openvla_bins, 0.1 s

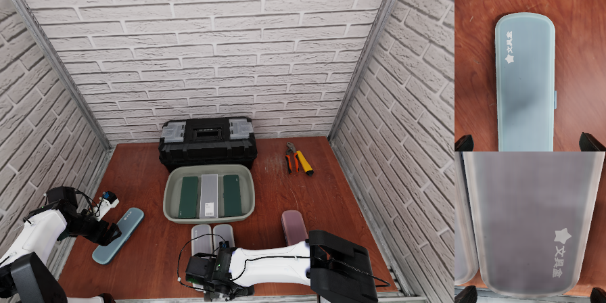R 5 421 688, 3 63 78, 99 -10 4, 87. L -411 266 765, 18 41 89, 90 29 -31, 87. Camera 822, -3 -68 -73

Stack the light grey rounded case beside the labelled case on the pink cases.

131 128 129 128 128 128 255 128 128 128 128 128 128 255
